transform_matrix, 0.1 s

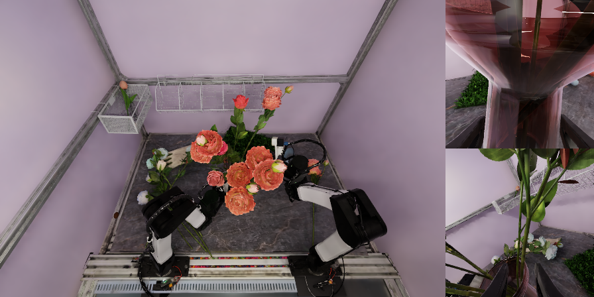R 376 -70 262, 49 86 15, 80 -37 -47, 31. L 336 25 122, 86 -50 -5, -50 -86 -1, 80. Camera -121 60 878, 65 0 -76, 0 -100 -1
right matrix: 0.348 0.801 0.486 0.376 -0.344 -0.373 0.862 -0.070 0.872 -0.468 0.146 0.262; gripper: 0.031
left matrix: 0.039 -0.504 0.863 0.336 -0.035 -0.864 -0.502 0.025 0.999 -0.011 -0.051 0.122; gripper: 0.080

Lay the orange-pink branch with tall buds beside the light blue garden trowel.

right matrix: 0.340 0.797 0.499 0.392 -0.349 -0.386 0.854 -0.049 0.873 -0.464 0.147 0.267; gripper: 0.032
left matrix: 0.039 -0.504 0.863 0.336 -0.035 -0.864 -0.502 0.025 0.999 -0.010 -0.051 0.122; gripper: 0.039
